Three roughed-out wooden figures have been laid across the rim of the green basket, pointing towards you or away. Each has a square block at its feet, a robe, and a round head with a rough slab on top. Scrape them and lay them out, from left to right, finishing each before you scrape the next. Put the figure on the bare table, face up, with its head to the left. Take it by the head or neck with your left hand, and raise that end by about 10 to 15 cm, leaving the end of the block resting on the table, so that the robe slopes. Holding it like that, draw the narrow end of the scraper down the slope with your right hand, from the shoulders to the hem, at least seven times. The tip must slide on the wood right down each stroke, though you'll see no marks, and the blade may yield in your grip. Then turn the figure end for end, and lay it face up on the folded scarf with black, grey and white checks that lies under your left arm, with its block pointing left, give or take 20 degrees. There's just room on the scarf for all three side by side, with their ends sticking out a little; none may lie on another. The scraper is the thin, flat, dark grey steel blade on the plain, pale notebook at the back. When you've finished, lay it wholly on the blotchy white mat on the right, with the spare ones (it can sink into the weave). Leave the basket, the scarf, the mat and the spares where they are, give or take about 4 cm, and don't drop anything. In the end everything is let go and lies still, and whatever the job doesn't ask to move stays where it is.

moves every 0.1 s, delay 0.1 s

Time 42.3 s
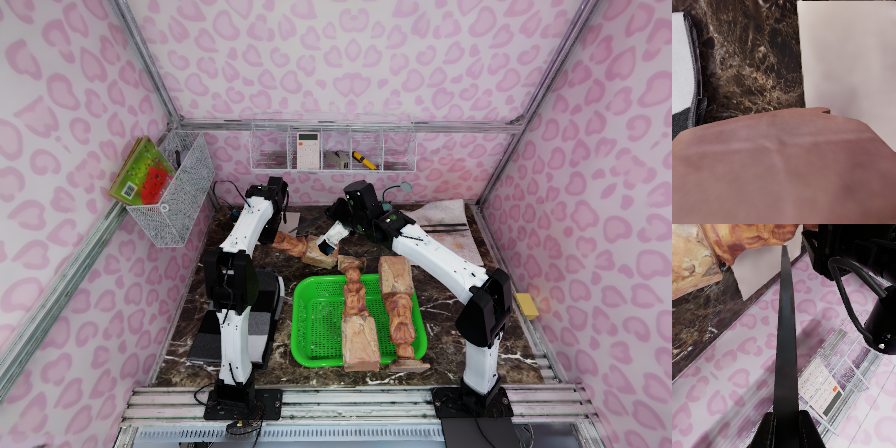C549 R490651392442550564437423503015 L437688399469592522514482597053

R470520507499498498490
R475526508498498497490
R491520505497500497490
R504512503498502497490
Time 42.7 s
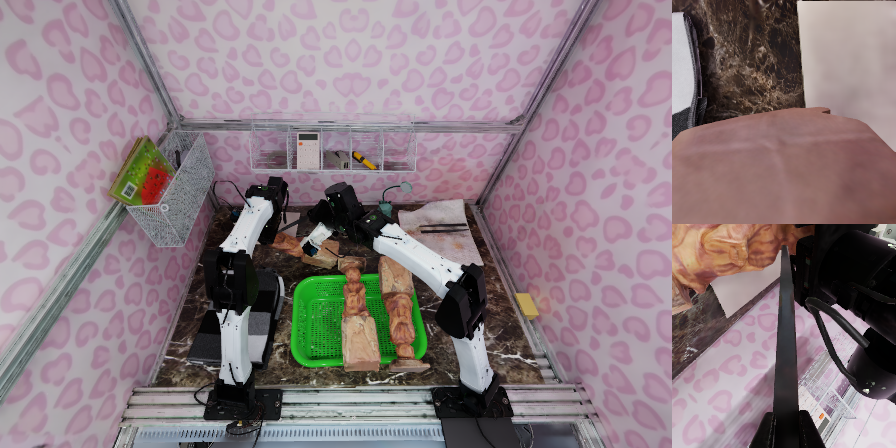C549 R479656394439550561437423500015 L437688399469592522514482597053

R520510500497503496490
R530514499495505495490
R539518496494506494490
R546521495493507492490
